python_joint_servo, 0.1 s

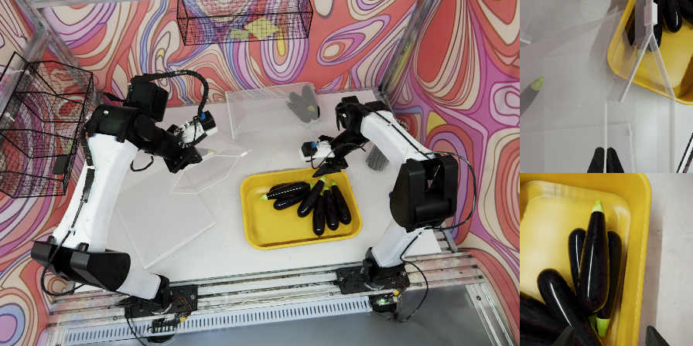R joints 6 100 82 -72 -37 -96, 307 -172 145, -5 60 -80, 98 17 6, 51. L joints -18 89 104 -84 22 44, 287 148 281, 19 -45 -87, -91 -42 1, 1. Camera -114 14 865, 50 -3 -86, -10 -99 -3
right.servo_j([0.099, 1.742, 1.427, -1.250, -0.643, -1.674])
right.gripper.move(0.051)
left.servo_j([-0.317, 1.561, 1.823, -1.474, 0.377, 0.767])
left.gripper.move(0.001)

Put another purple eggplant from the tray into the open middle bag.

right.servo_j([0.098, 1.754, 1.412, -1.299, -0.643, -1.666])
right.gripper.move(0.052)
left.gripper.move(0.000)
